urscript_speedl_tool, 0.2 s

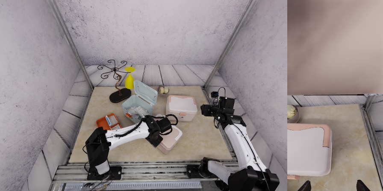R 420 655 457, 4 65 76, 100 0 -5, 61. L 66 763 277, 9 99 9, 70 0 -72, 43. Camera 900, 1 76 65, 100 -1 0

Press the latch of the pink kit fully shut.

speedl(in_tool([0.000, 0.000, 0.000, 0.00, 0.00, 0.00]), a=5) # right
rq_move(81) # right
speedl(in_tool([0.001, 0.000, -0.002, 0.00, 0.00, 0.00]), a=5) # left
rq_move(145) # left
